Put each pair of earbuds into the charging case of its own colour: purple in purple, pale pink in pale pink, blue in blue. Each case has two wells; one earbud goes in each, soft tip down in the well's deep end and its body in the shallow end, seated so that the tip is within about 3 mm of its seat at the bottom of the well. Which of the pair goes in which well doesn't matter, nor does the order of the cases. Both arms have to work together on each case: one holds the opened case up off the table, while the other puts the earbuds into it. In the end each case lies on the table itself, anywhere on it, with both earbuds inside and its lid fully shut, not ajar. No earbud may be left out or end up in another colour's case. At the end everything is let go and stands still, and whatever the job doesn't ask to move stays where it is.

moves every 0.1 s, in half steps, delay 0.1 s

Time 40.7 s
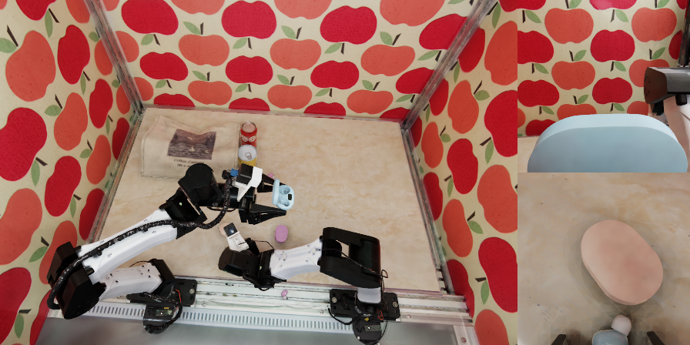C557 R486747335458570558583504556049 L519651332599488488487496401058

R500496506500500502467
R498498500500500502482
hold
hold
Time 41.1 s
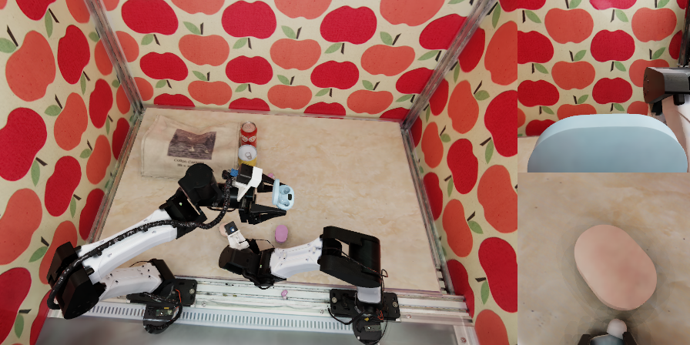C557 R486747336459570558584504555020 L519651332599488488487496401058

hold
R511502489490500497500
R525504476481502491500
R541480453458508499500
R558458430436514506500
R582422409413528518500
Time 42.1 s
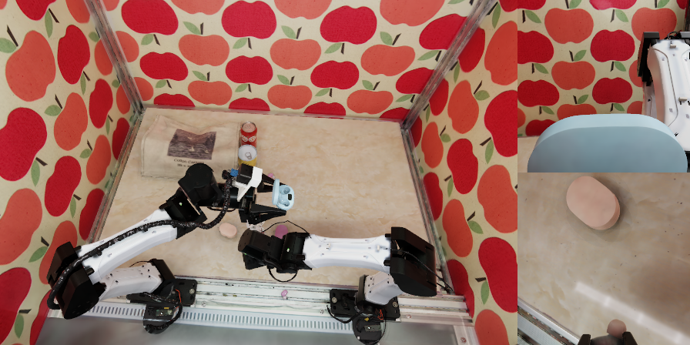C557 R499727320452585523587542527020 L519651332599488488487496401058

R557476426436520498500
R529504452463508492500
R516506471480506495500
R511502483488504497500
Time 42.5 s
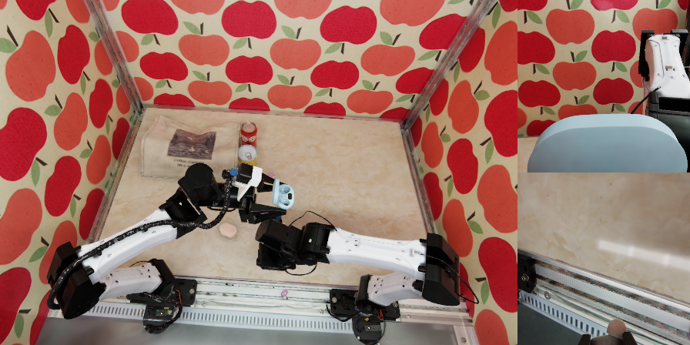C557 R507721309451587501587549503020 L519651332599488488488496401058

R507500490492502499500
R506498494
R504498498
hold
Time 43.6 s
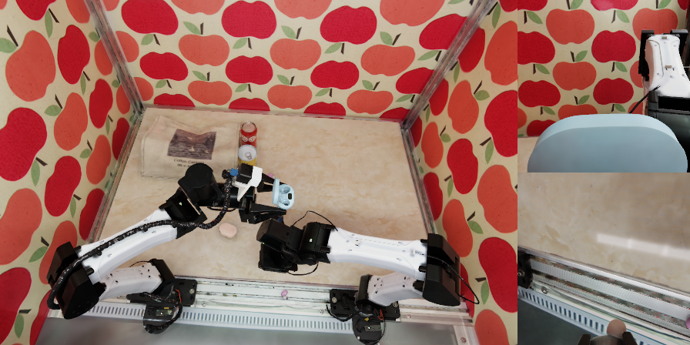C557 R508721308452588498588548499020 L519651332599488488488496401058

hold
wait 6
R511492485484508501500
R522482471468514500500
R520484473472514500500
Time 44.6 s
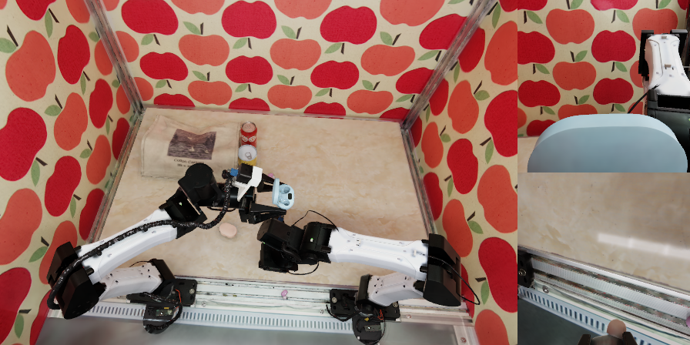C557 R509720307452587497587548497020 L519651332599488488488496401058

R513490477480508499500
R505498484488504499500
R501500490492502499500
R500500494
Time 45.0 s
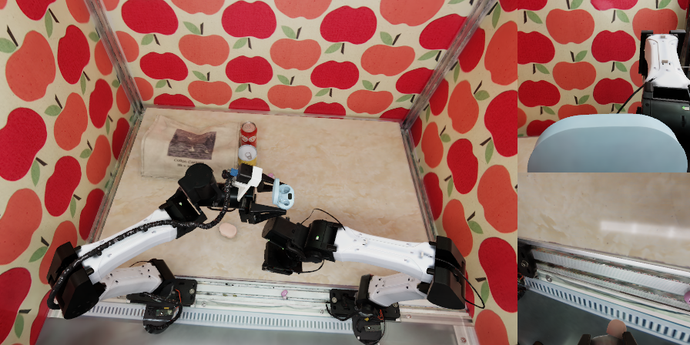C557 R511718304451587491587548489020 L519651332599488488488496401058

R500500496
hold
hold
hold
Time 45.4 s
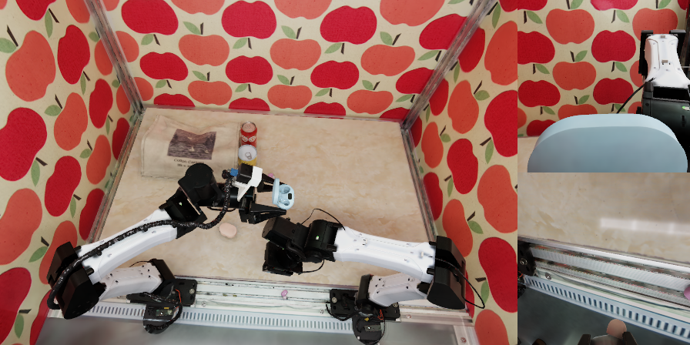C557 R511718304451587490587548488020 L519651332599488488488496401058

hold
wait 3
R512500503 L495502512500496500490
R524498504 L490502525500492500490
R553494509 L475502556500480500490
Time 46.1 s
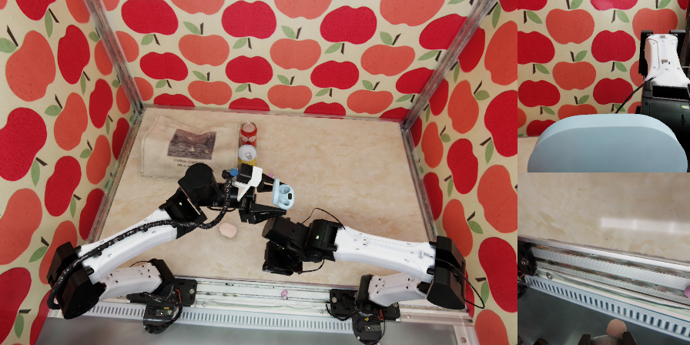C557 R511718304451587490587547486020 L519651332599488488488496401058

R579488509 L463502583500470500490
R605488505 L456508589500468500490
R618494501500492496500 L457516577500472500490
R604482489492496497500 L476536528500492500490
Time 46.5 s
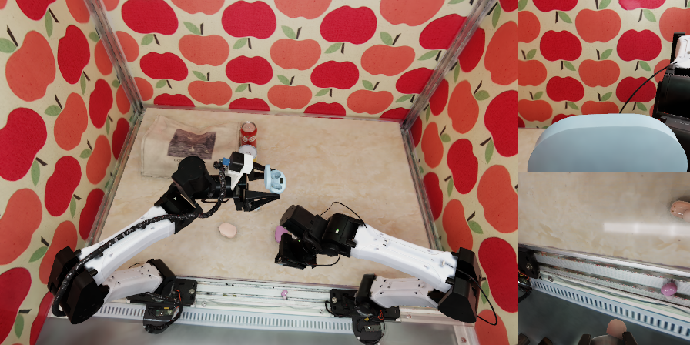C557 R521714308448585493585550483020 L513652344599489502501495400058

R587468478484500499500 L491550487504510500490
R550432463468508506500 L508564439506530498490
R519394457459518513500 L517566415510540495490
R497364452449526517500 L525568396510548493490
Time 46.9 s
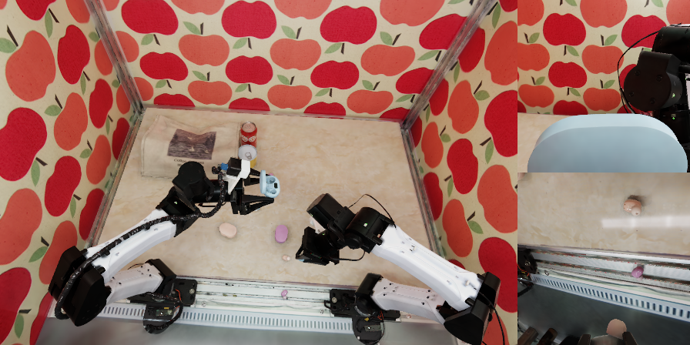C557 R532705308446584491582550474020 L512663343600492498498492400058

R491360446439532516500 L525568392511550491490
R488380445435532510500 L523566394511548489490
R486394445432532508500 L521564394511548489490
R477438453444524504500 L518556401511546487490
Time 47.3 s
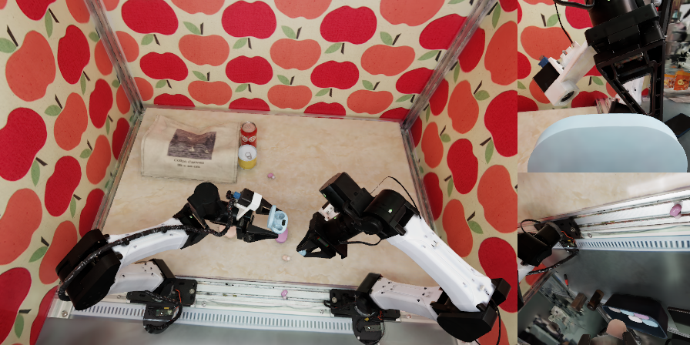C557 R528681304434573483570551451020 L519679326596493472472492404058

R468472464456518501500 L514550407511542485490
R468504476470510498500 L508532429511532485490
R469512486482504501500 L503516446511524485490
R478512493490502503500 L498494472509512485490
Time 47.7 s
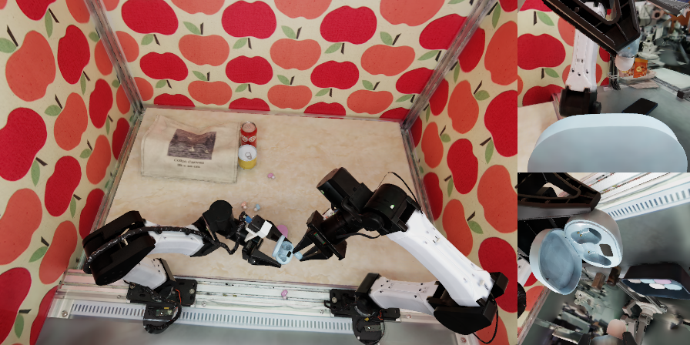C557 R524674300432569475564541435020 L523690312587493452451493413058

R486512495 L495490486507506488490
R492510495 L496492496505502492490
R494510494 L496498498
R496510492
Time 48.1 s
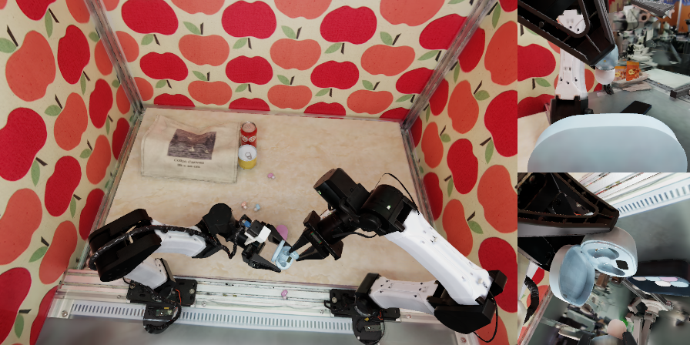C557 R522675300431568475563540433020 L522689309585491448448498415058

R496512492
R496508494
R498504496
hold
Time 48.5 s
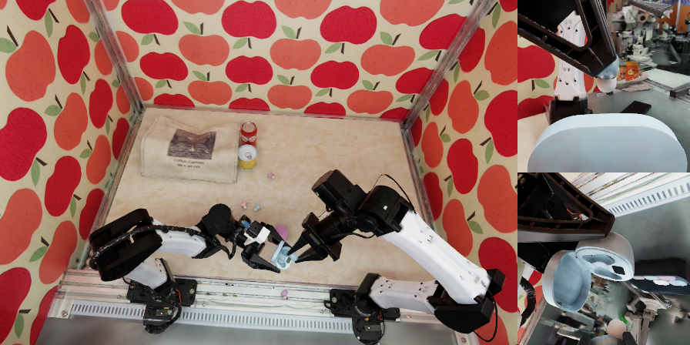C557 R522676299431568474564539433020 L522689309585490448447499415058

hold
hold
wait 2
R496508496
R492514495498500498500
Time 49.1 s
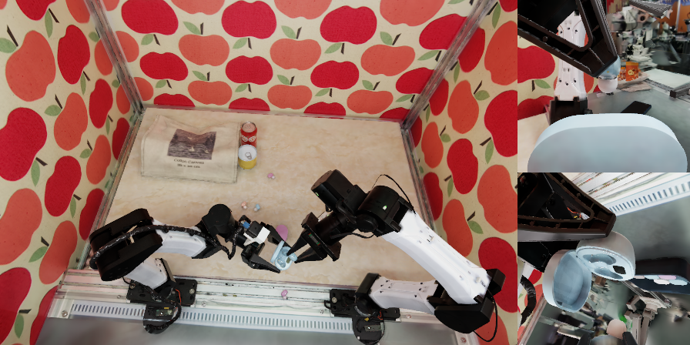C557 R521676299431567473564539434020 L522689309585490448447499415058

R486528493496500498500
R480534493496500498500
R478534499
R478528505
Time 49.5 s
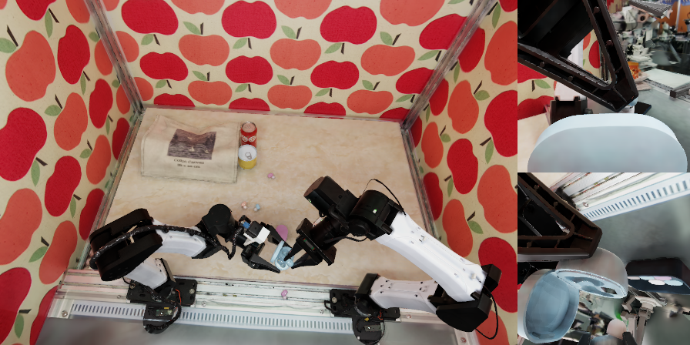C557 R520681297433568469566535434020 L522689309585490448447499415058

R483518511
R487514513
R491504511
R495502508
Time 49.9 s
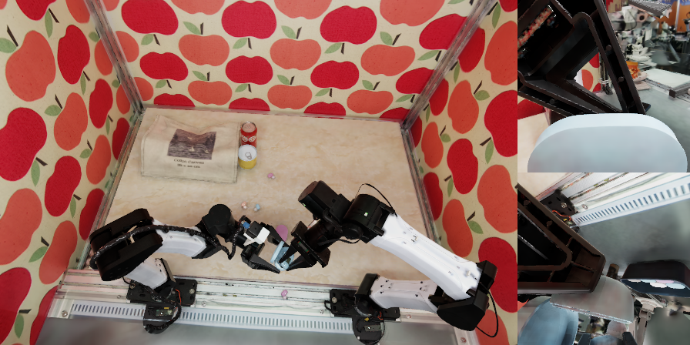C557 R517685297433567469566536434020 L522689308584490447447499415058

R496502506
R498502506
R500502506
R500504506
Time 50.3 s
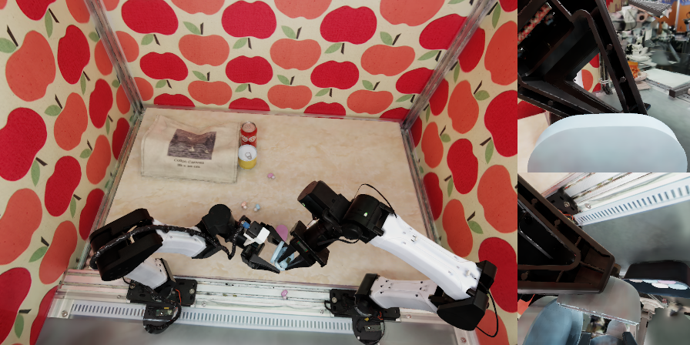C557 R517684297432567469566536434020 L522689308584490447447499415058

R500504506
R500502506
R500502504
hold
hold
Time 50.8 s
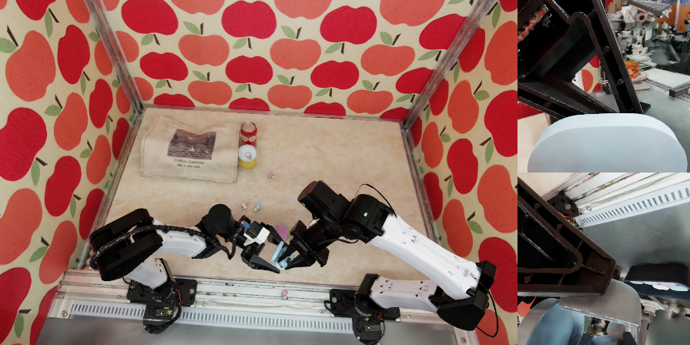C557 R517685298432567470565537434020 L522689308584490447447499415058

hold
hold
R500500500498500500509
R500500500498500500509
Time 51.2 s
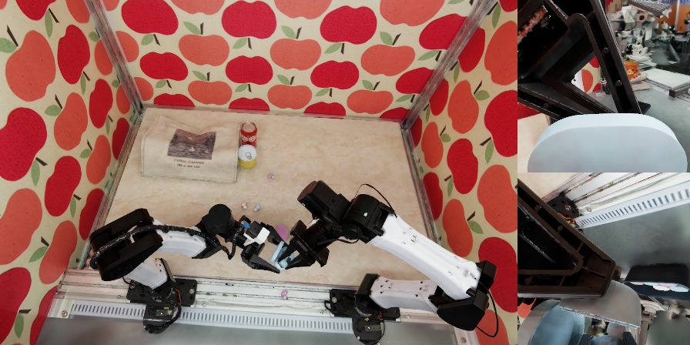C557 R517685298432567471565537434021 L522689308584490447447499415058

R500500500498500500506
hold
hold
hold
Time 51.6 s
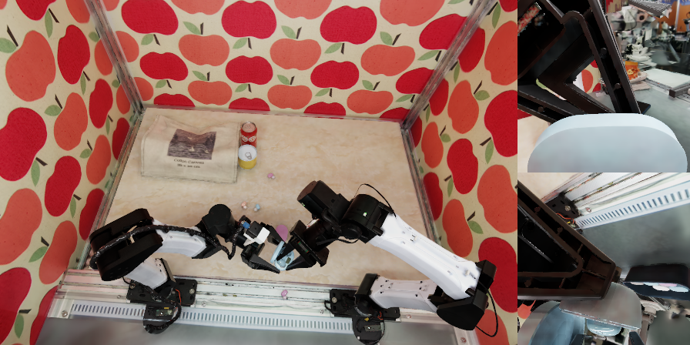C557 R517685298432568470565536433027 L522689308584490447447499415058

R511494489498494500500
R523490483498488498500
R530480492510478505500
R533466508521470515500
R531486546534464524500
R531514570542460525500
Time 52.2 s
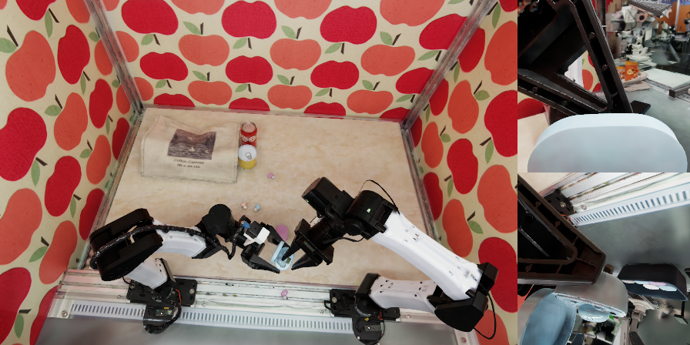C557 R521683299433567469569540440027 L522689308584490447447499415058

R532554594548456525500
R531576604554452527500
R516586601564442532522
R498580598577432537522
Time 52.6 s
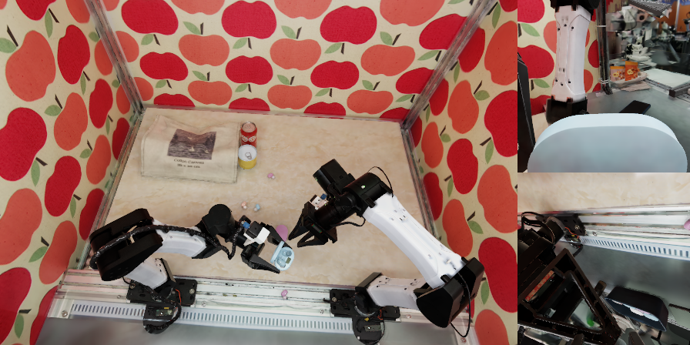C557 R527695318431567472572558461037 L522689308584490447447499415058

R476566592589418542512
R464560590599414544500
R458558589603410546500
R457558587603412544500
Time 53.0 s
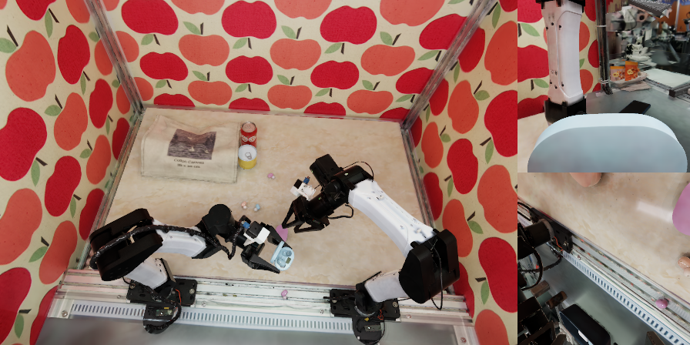C557 R525708330431566472567574506049 L522689308584490447447499415058

R458558591605412541500
R458560589605412541500
R458558589607412539500
R456558591607412539500
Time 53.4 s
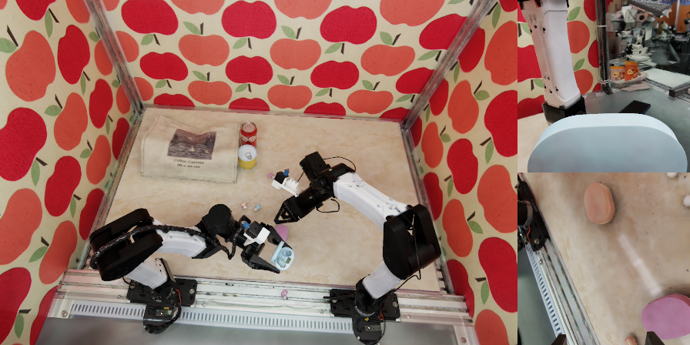C557 R520721345431567472540567562049 L522689308584490447447499415058

R456554593607414537500
R454548597605416537500
R458542591594426534500
R461542583582434529500
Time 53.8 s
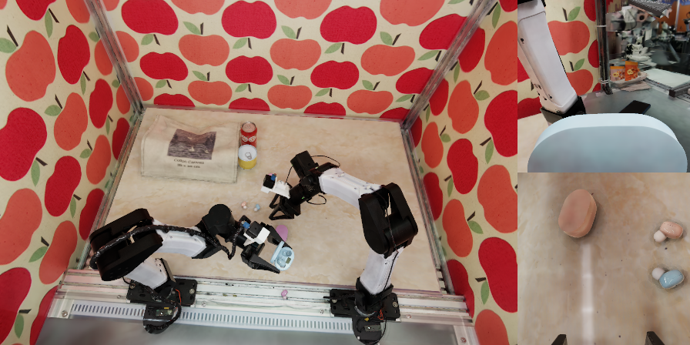C557 R514734359432569475501535594049 L522689308584490447447499415058

R470530562562452522500
R477520548543464517500
R486504529527478514500
R491494519517486511500
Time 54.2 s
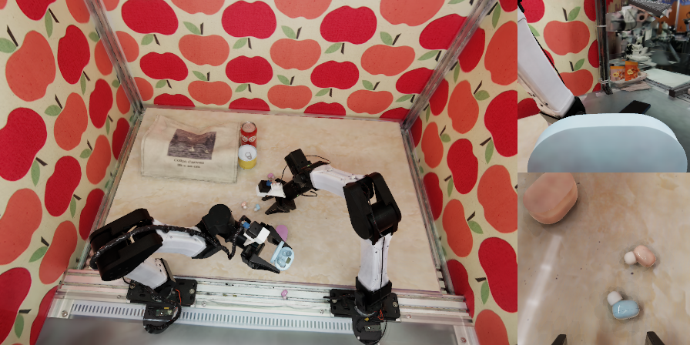C557 R509740369432570478476508597049 L522689308584490447447499415058

R495490510509492509500
R496490506504494508500
R496492506502496506500
R496492506500498506500
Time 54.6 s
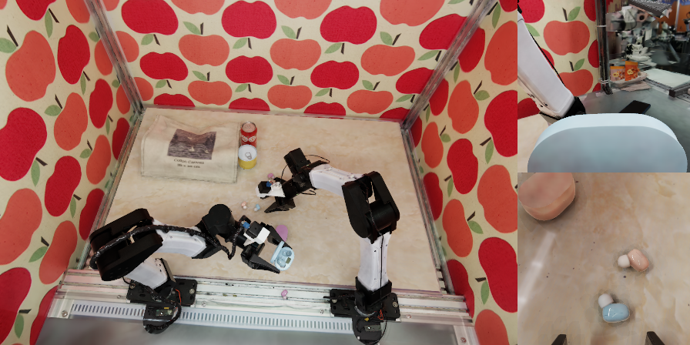C557 R508740370432570479473502596049 L522689308584490447447499415058

R496494504
R498496502
hold
hold
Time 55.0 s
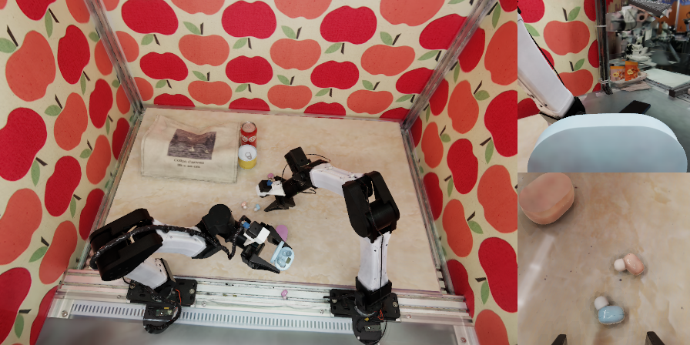C557 R508739371430568479472501596049 L522689308584490447447499415058

hold
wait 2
R496508500498498498500
R492516501
R482530499496494496500
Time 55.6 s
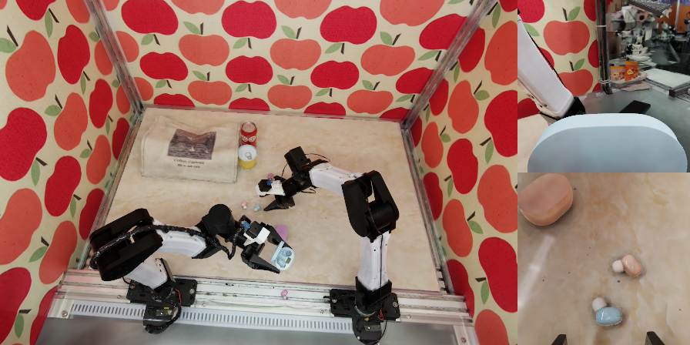C557 R507739371430568479472501596049 L522689308584490447447499415058

R474540494494492494500
R472538496494492496500
R475532490494492496500
R485516489496494496500
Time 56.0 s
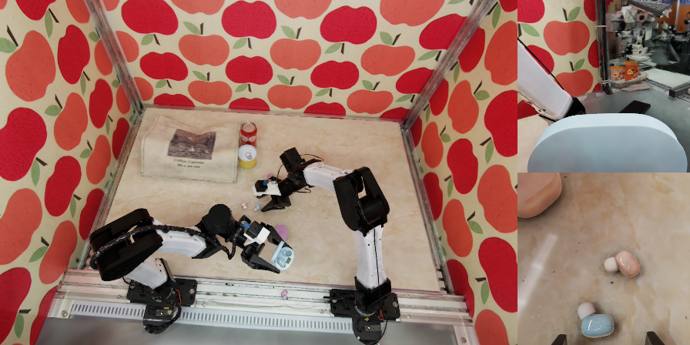C557 R505745373431569475470504595049 L522689308584490447447499415058

R491506491
R493500490
R495500488
R495502488
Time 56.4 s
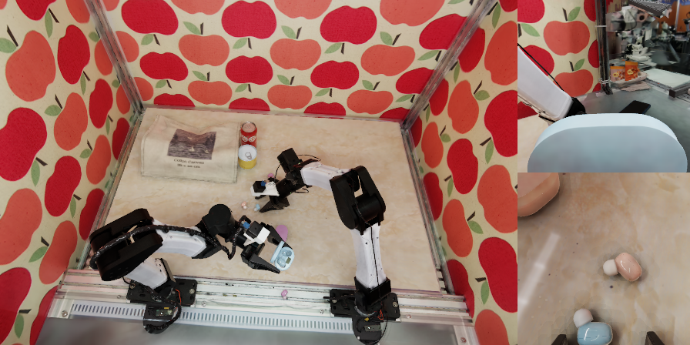C557 R504747373432569474469505595049 L522689308584490447447499415058

R495502488
R495502490
R498502494
hold
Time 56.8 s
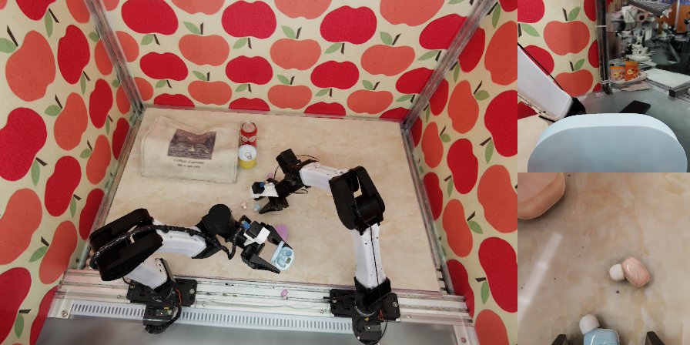C557 R503747371433569473468506595049 L522689308584490447447499415058

hold
hold
R502500500502500500467
R502500500502500500467
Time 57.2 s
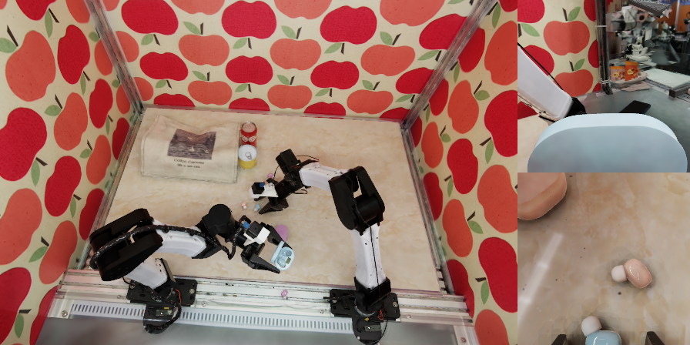C557 R503747371433569473468506594042 L522689308584490447447499415058

R502500500500500500482
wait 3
R510496493498500494500
R517490485495498490500
R531464476505492482500
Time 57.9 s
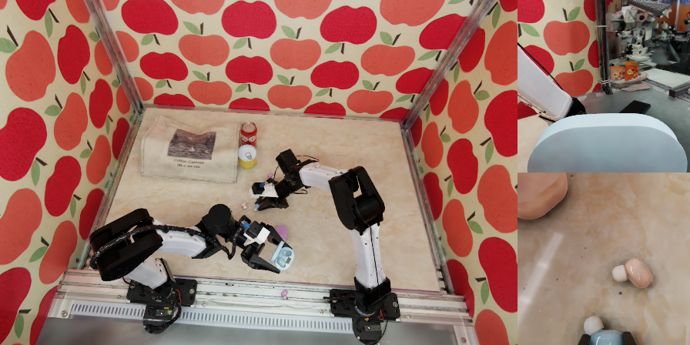C557 R503747371433569472467506594020 L522689308584490447447499415058

R544438467512488475500
R561404452526480470500
R570378439536474468500
R583372423540468463500
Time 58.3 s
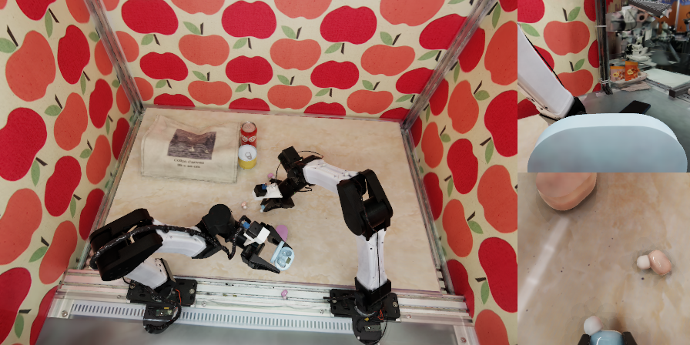C557 R509738367442577473462504593020 L522689308584490447447499415058

R594382410537466458500
R603398411539464451500 L486508503493496508490
R607404419541466445500 L472518506487490517490
R592404434552462441500 L434506506489480511490
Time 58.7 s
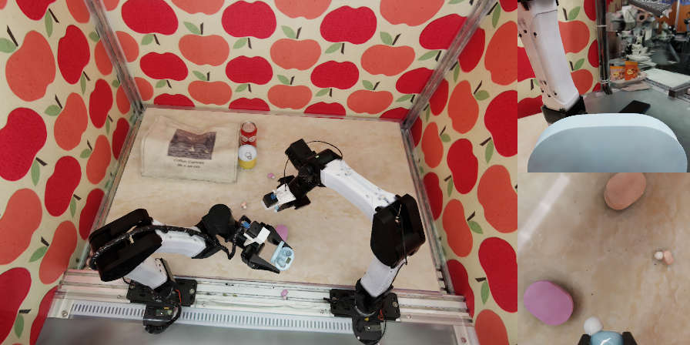C557 R520717357459590485447490584020 L521689308585491447447498415058

R575396449564460438500 L404498510492470503490
R547392453578454439500 L415486523499462492490
R529392454590452440500 L442478534503460486490
R517390451599452450500 L502500556496464496490
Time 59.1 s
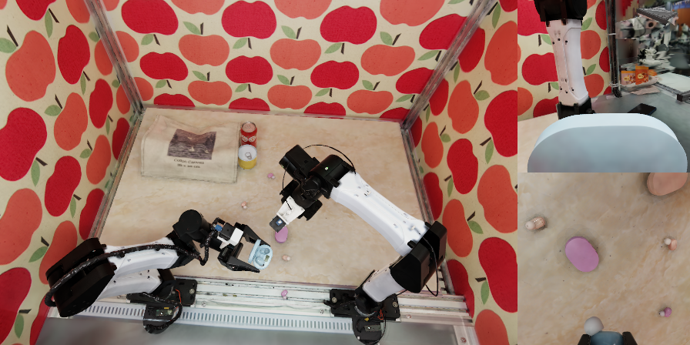C557 R525699346484598509424482563020 L507683309590486458459504409058

R509386453606454461500 L543524573486468505490
R505390450601458478500 L569536578485474511490
R500394444594458492500 L577528577487476509490
R503420458570470502500 L558504556496482500490
